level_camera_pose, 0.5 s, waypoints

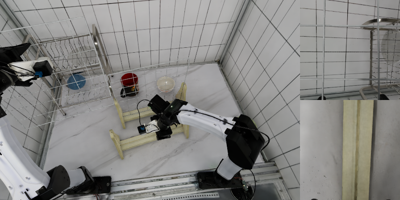R 9 763 315, -32 95 -1, -30 -9 95, 69. L -359 323 380, 18 22 96, 7 97 -23, 52. Camera 864, -2 83 55, 100 3 0
R502691329468595499470491595069 L410581345518522596507597477052

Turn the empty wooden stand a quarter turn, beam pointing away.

R498694331469595492471498596079 L403584346524524594507596474012
